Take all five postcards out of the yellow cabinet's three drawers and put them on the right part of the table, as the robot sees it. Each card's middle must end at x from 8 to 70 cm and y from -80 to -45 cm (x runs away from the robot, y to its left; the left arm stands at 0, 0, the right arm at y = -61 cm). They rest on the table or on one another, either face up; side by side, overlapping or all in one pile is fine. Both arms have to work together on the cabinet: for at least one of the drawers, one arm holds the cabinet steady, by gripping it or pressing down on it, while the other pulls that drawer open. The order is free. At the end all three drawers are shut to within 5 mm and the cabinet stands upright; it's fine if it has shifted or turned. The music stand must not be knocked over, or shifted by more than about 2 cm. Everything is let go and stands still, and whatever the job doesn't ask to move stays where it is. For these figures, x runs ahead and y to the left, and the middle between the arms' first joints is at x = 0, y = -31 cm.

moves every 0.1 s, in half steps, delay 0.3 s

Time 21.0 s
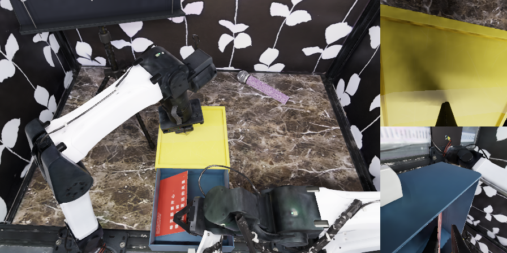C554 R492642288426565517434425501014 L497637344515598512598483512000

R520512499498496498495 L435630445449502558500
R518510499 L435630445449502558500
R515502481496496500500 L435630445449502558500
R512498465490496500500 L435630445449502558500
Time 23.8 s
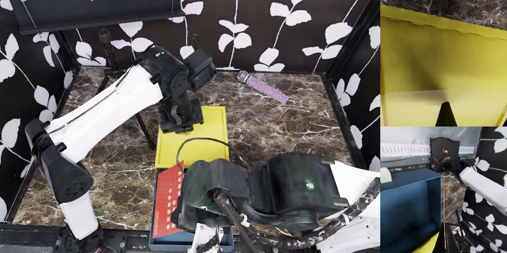C554 R491621283437577508423437501002 L497637344515598512598483512000

L435630445449502558500
R550502492501504516500 L435630445449502558500
R599506481501508530500 L435630445449502558500
R627494518502526538500 L435630445449502558500
R611462567502544546500 L435630445449502558500
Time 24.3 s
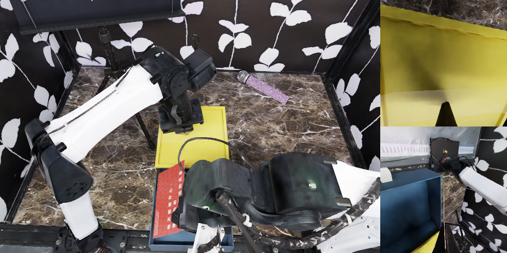C554 R492621283436577508423436501002 L497637344515598512598483512000

R558454619500558538500 L435630445449502558500
R523470653499564524500 L435630445449502558500
R510480664499562514500 L435630445449502558500
R511484658499554514500 L435630445449502558500
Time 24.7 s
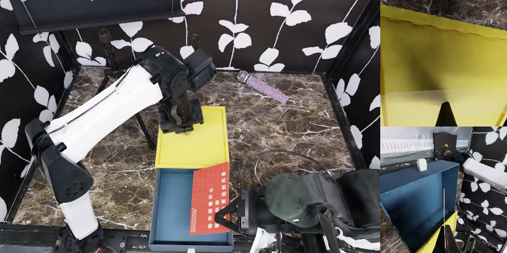C554 R514621286425564517436424507002 L497637344515598512598483512000

R535488641501550512500 L435630445449502558500
R552490630503550512500 L435630445449502558500
R574502619502550508500 L435630445449502558500
R587510614500550506500 L435630445449502558500
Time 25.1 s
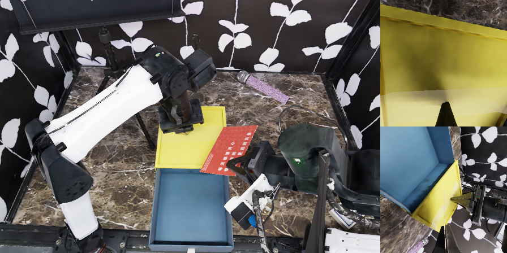C554 R521619313434560546448420530002 L497637344515598512598483512000

R597514612502552506500 L435630445449502558500
R599512609504552506500 L435630445449502558500
R597520606504552506500 L435630445449502558500
R599530605506554506500 L435630445449502558500
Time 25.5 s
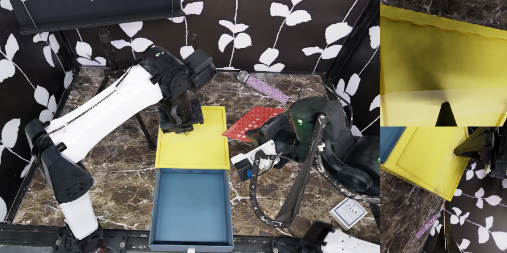C554 R536622334453560565461420546002 L497637344515598512598483512000

R592558592506550506500 L435630445449502558500
R592582582508546506500 L435630445449502558500
R581606560510538506500 L435630445449502558500
R570608545516532505500 L435630445449502558500
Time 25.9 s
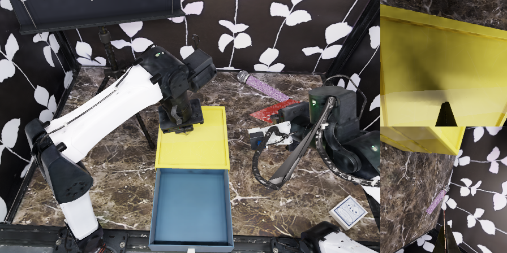C554 R555627349475559577477420555002 L497637344515598512598483512000

R560606533520528505500 L435630445449502558500
R555600529524526505500 L435630445449502558500
R552590532528526505500 L435630445449502558500
R548588534528524505500 L435630445449502558500
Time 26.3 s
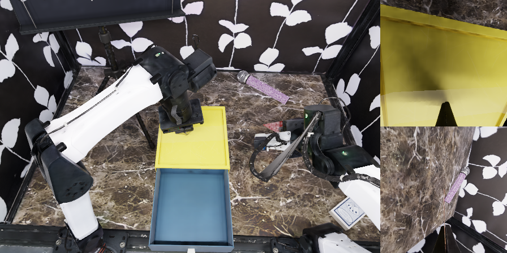C554 R568652354492564576487423563002 L497637344515598512598483512000

R532572537530518505500 L435630445449502558500
R520554539534512506500 L435630445449502558500
R508518542536508506500 L435630445449502558500
R504506536530506507500 L435630445449502558500
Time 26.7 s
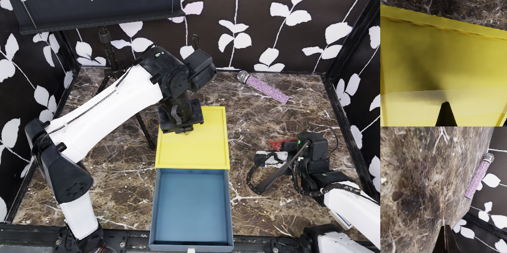C554 R576677353501564577493423564002 L497637344515598512598483512000

R503500522518504505514 L435630445449502558500
R505494518510504504510 L435630445449502558500
R504502510496500506523 L435630445449502558500
R504512510486498507516 L435630445449502558500
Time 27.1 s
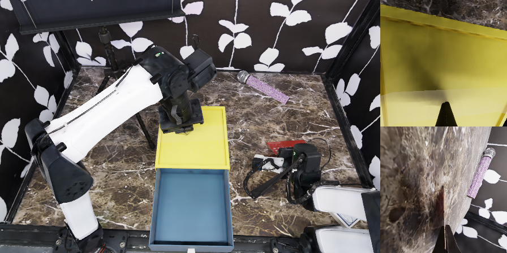C554 R577685356503555584495417555003 L497637344515598512598483512000

R504514490472498505515 L435630445449502558500
R499510472462496504506 L435630445449502558500
R498482454460496504500 L435630445449502558500
R499460442460498502500 L435630445449502558500
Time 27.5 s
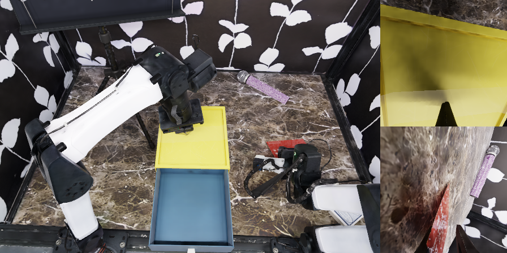C554 R579686356503556583497417556028 L497637344515598512598483512000

R500476450466498502500 L435630445449502558500
R498502460470498501500 L435630445449502558500
R498530468474498501500 L435630445449502558500
R497526478480498503500 L435630445449502558500
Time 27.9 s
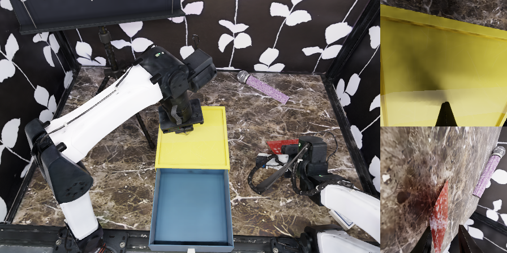C554 R579679353502566576497425566033 L497637344515598512598483512000

R498508494492500504500 L435630445449502558500
L435630445449502558500
R498496504 L435630445449502558500
R498494506 L435630445449502558500
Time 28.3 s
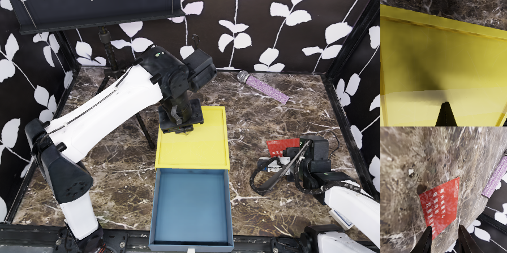C554 R579681348502573568496432573033 L497637344515598512598483512000

R498492508 L435630445449502558500
R500494506 L435630445449502558500
R500496504 L435630445449502558500
L435630445449502558500
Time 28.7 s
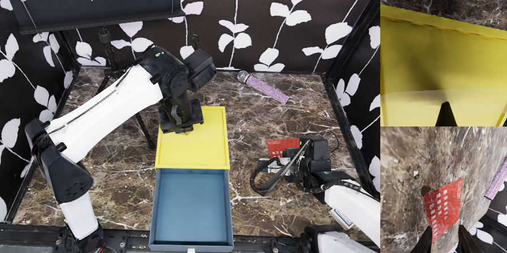C554 R579681348501575567496433575033 L497637344515598512598483512000

L435630445449502558500
L435630445449502558500
R480448503498484494495 L435630445449502558500
R462396506495470488495 L435630445449502558500
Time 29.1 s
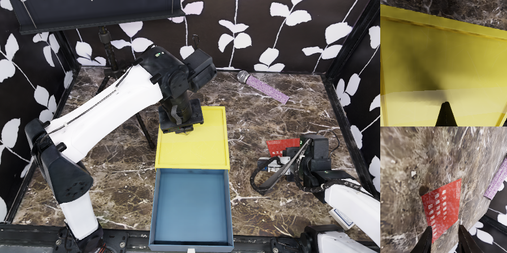C554 R579681348501575567497433575033 L497637344515598512598483512000

R446354507495458484492 L435630445449502558500
R438350493489452480494 L435630445449502558500
R439378471477450475492 L435630445449502558500
R442398461471448471494 L435630445449502558500
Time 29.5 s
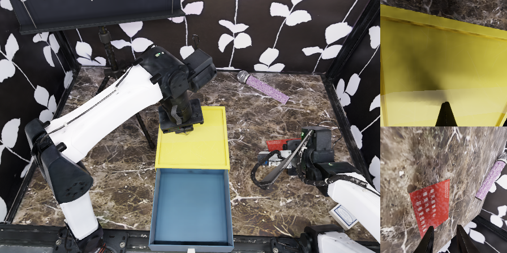C554 R576669352498573569491432572028 L497637344515598512598483512000

R431412445467446470491 L435630445449502558500
R423418432469442469493 L435630445449502558500
R405442406465444480500 L435630445449502558500
R401464389463450488500 L435630445449502558500
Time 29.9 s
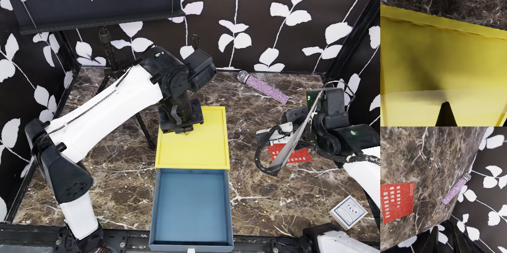C554 R566643355489571569472431567019 L497637344515598512598483512000

R396498371460456492500 L435630445449502558500
R394516365460462496500 L435630445449502558500
R396522365462468498500 L435630445449502558500
R398518371466472502500 L435630445449502558500
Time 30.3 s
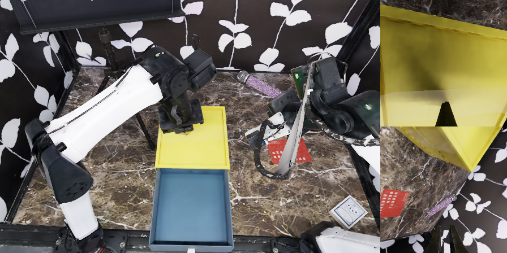C554 R549624347475577558448438559012 L497637344515598512598483512000

R404514372470474503500 L435630445449502558500
R408512370472476503500 L435630445449502558500
R431512359486474499500 L435630445449502558500
R449514350502472494500 L435630445449502558500
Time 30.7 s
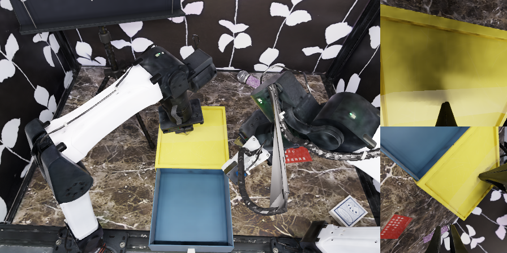C554 R526624324461585535433447553012 L497637344515598512598483512000

R487518348520472491500 L435630445449502558500
R513524355533476488500 L435630445449502558500
R534530366541480488495 L435630445449502558500
R534530376547482488495 L435630445449502558500
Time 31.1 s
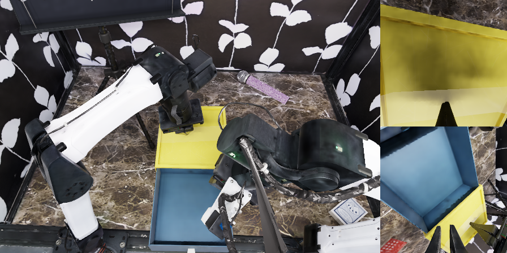C554 R511624298453586520424449539012 L497637344515598512598483512000

R520566411547488480495 L435630445449502558500
R503600440547496470500 L435630445449502558500
R486630497540504464500 L435630445449502558500
R477638529532506460500 L435630445449502558500
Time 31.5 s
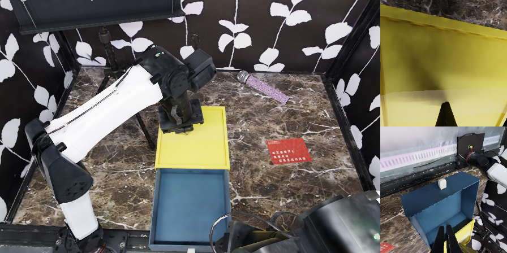C554 R513627268450584521416448511003 L497637344515598512598483512000

R485596559521504475500 L435630445449502558500
R489552573513500487500 L435630445449502558500
R500520586508494496500 L435630445449502558500
R504506594506490498500 L435630445449502558500
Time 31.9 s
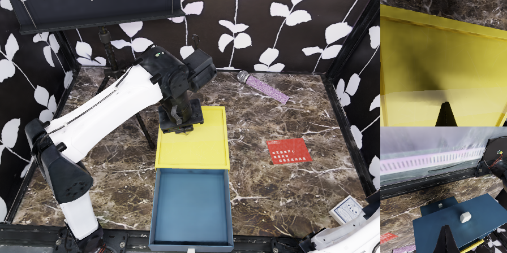C554 R510646264468588535407464504000 L497637344515598512598483512000

R509500604506488498500 L435630445449502558500
R511502610508486496500 L435630445449502558500
R511506610508484494500 L435630445449502558500
R509508608508484492500 L435630445449502558500
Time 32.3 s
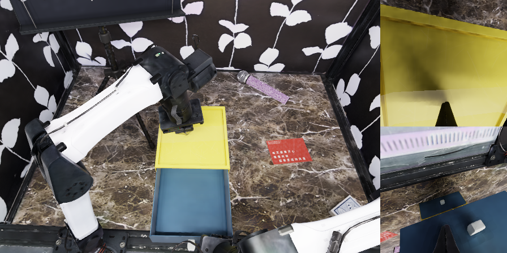C554 R509650278470588537407465508000 L497637344515598512598483512000

R509508606508484492500 L435630445449502558500
R509510604508482492500 L435630445449502558500
R508510584506482494500 L435630445449502558500
R507510564506482494500 L435630445449502558500
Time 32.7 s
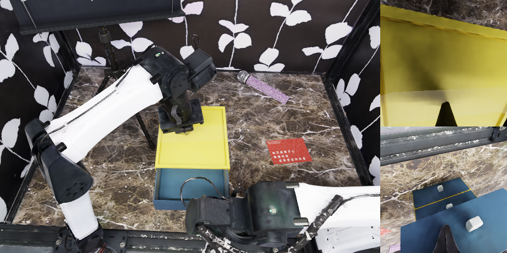C554 R509650295470588537407464509000 L497637344515598512598483512000

R504512546506484494500 L435630445449502558500
R504514540504486492500 L435630445449502558500
R503514528504488492500 L435630445449502558500
R503514514504490492500 L435630445449502558500
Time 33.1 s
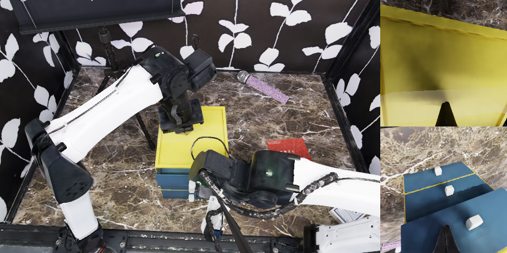C554 R510649312469588537407464507000 L497637344515598512598483512000

R502512504504492492500 L435630445449502558500
R504510504504494494500 L435630445449502558500
R504510504504496494500 L435630445449502558500
R504510504504496494500 L435630445449502558500
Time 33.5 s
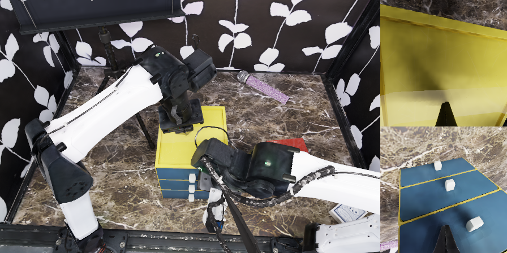C554 R510650315469588536406465504000 L497637344515598512598483512000

R504510504504498494500 L435630445449502558500
R504510504 L435630445449502558500
R504508504 L435630445449502558500
R506508504 L435630445449502558500
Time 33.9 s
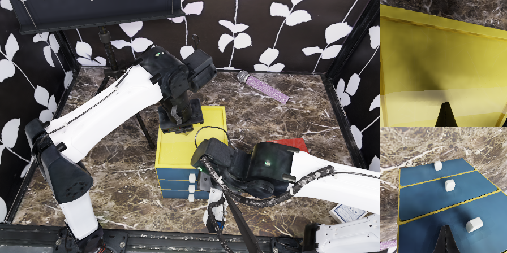C554 R509650315469588536406465502000 L497637344515598512598483512000

R506508504 L435630445449502558500
R506506504 L435630445449502558500
R504502504 L435630445449502558500
R504500504 L435630445449502558500
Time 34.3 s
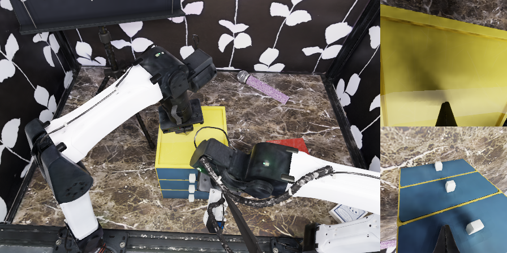C554 R509651315469588536406466501000 L497637344515598512598483512000

R504500504 L435630445449502558500
R496504466516506491514 L435630445449502558500
R489508428533512484514 L435630445449502558500
R474538423535516484521 L435630445449502558500
R471566441529520489513 L435630445449502558500
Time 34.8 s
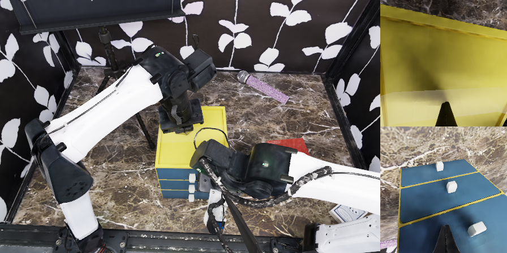C554 R510651315470588537406467501000 L497637344515598512598483512000

R474584493522524495514 L435630445449502558500
R467586516516520503508 L435630445449502558500
R469550531508512510500 L435630445449502558500
R474520541503508514500 L435630445449502558500
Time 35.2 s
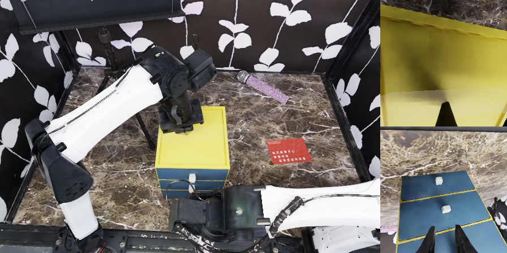C554 R504659304480582553402479496027 L497637344515598512598483512000

R482494547499504514500 L435630445449502558500
R488492543496500510500 L435630445449502558500
R491494520496494504500 L435630445449502558500
R492494500494492504500 L435630445449502558500
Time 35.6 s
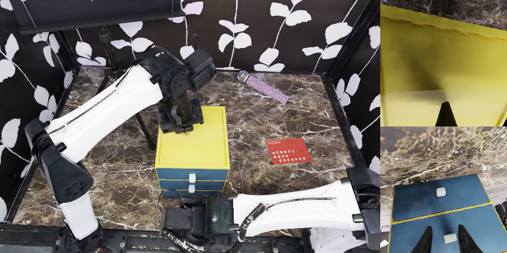C554 R502669310485578560402479503033 L497637344515598512598483512000

R491494488492492504500 L435630445449502558500
R495496486492494502500 L435630445449502558500
R495496484492494502500 L435630445449502558500
R495496484492496504500 L435630445449502558500
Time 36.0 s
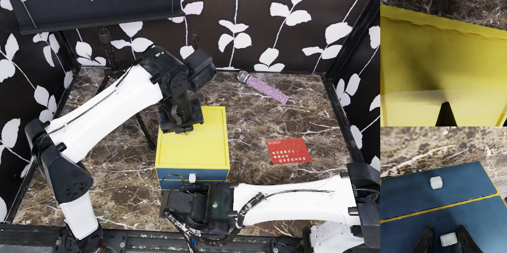C554 R501669316484577562403477503033 L497637344515598512598483512000

R495496486492496504500 L435630445449502558500
R498494490494498504500 L435630445449502558500
R500494492 L435630445449502558500
R500496496 L435630445449502558500
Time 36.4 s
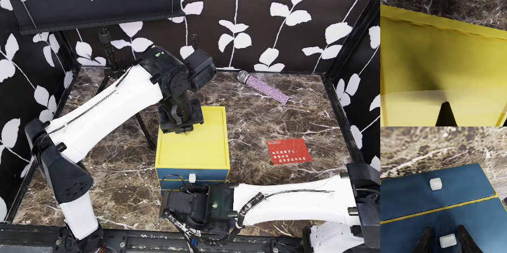C554 R501669315483578561403477503033 L497637344515598512598483512000

L435630445449502558500
L435630445449502558500
L435630445449502558500
R502500500500500498494 L435630445449502558500
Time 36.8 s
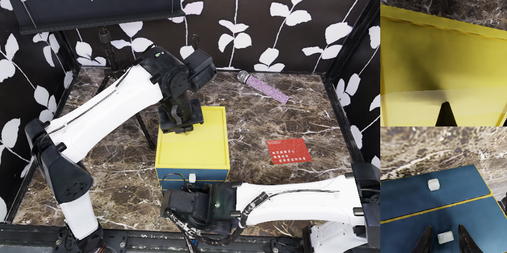C554 R500668314481579559403475502033 L497637344515598512598483512000

R500500500500500498494 L435630445449502558500
R500500498500500500488 L435630445449502558500
R498498498500500500488 L435630445449502558500
R497498484500500502488 L435630445449502558500
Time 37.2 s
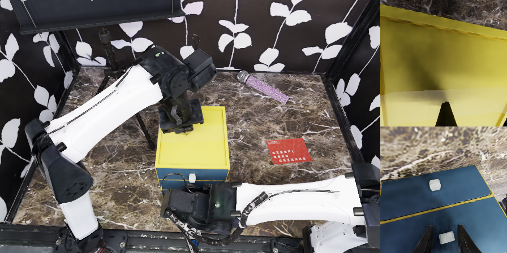C554 R501669314482579559403476502031 L497637344515598512598483512000

R501500472500500500490 L435630445449502558500
R502500450500500500494 L435630445449502558500
R503500436500500502494 L435630445449502558500
R502500418500502504494 L435630445449502558500
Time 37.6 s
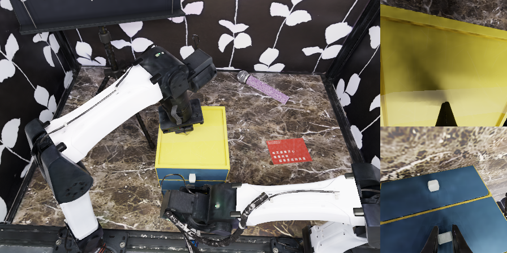C554 R500668314481579559403475502018 L497637344515598512598483512000

R502500410500502504504 L435630445449502558500
R501500404500504506500 L435630445449502558500
R502500408500506506500 L435630445449502558500
R502500412502510506500 L435630445449502558500
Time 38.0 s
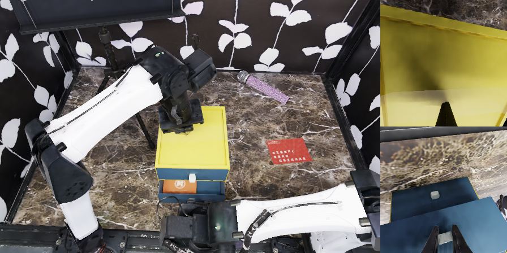C554 R500668302479578559404474500018 L497637344515598512598483512000

R502498412504510506500 L435630445449502558500
R502498416504510508500 L435630445449502558500
R500498422504512508500 L435630445449502558500
R501498436504512508500 L435630445449502558500
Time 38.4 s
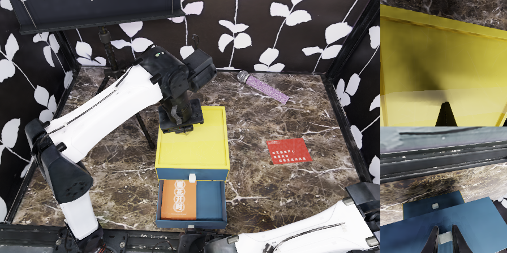C554 R500668285476579557404472498018 L497637344515598512598483512000

R499498446504512510500 L435630445449502558500
R499498472504512510500 L435630445449502558500
R499498488502512508500 L435630445449502558500
R499498486498508506526 L435630445449502558500
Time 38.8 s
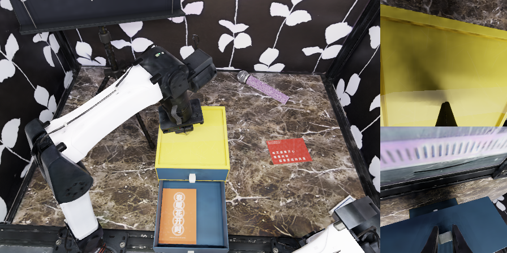C554 R499668271475578557404471498018 L497637344515598512598483512000

R499498486498508506526 L435630445449502558500
R499496484498504504518 L435630445449502558500
R501494488 L435630445449502558500
R520450489496500498506 L435630445449502558500
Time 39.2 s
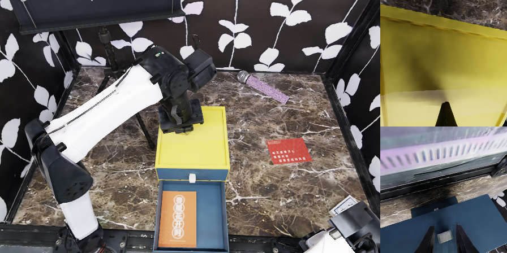C554 R499668270475576560405468500028 L497637344515598512598483512000

R535408488490498498505 L435630445449502558500
R534396508470490491506 L435630445449502558500
R527400529451484484500 L435630445449502558500
R516436549435474471500 L435630445449502558500
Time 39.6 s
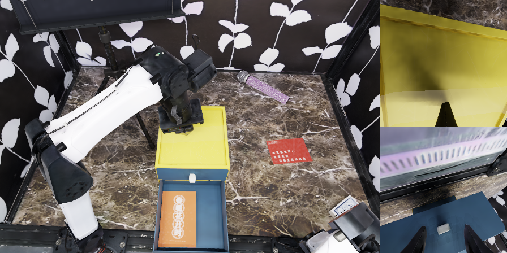C554 R500666267473576559406466501048 L497637344515598512598483512000

R503468554426462463500 L435630445449502558500
R495502556426452465506 L435630445449502558500
R491514557427448473506 L435630445449502558500
R487528563433448481508 L435630445449502558500
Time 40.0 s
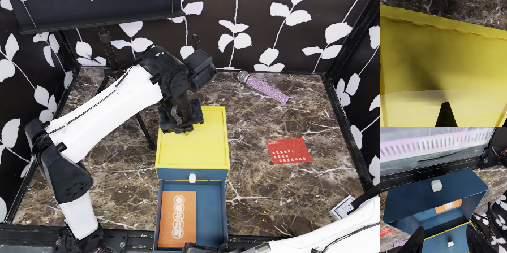C554 R502648274475590537405470509053 L497637344515598512598483512000

R481536569437450489505 L435630445449502558500
R486530535456458494500 L435630445449502558500
R490516500472466499500 L435630445449502558500
R495502474482472503500 L435630445449502558500
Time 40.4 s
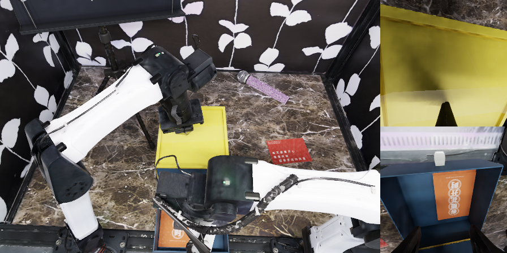C554 R501649291485599503401485506062 L497637344515598512598483512000

R495498474488482503500 L435630445449502558500
R497500484492488502500 L435630445449502558500
R498500490494492502500 L435630445449502558500
R498502492494494500500 L435630445449502558500
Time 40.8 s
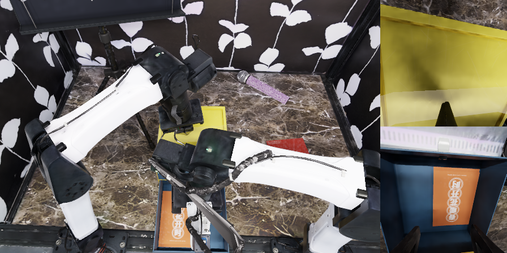C554 R500652295487599489401487496063 L497637344515598512598483512000

R498502496 L435630445449502558500
L435630445449502558500
L435630445449502558500
L435630445449502558500
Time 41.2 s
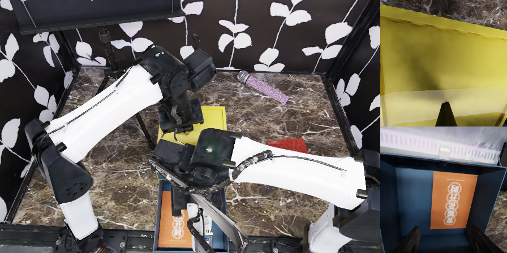C554 R500651294487598485401485492063 L497637344515598512598483512000

L435630445449502558500
L435630445449502558500
L435630447449502558500
L435630445449502558500
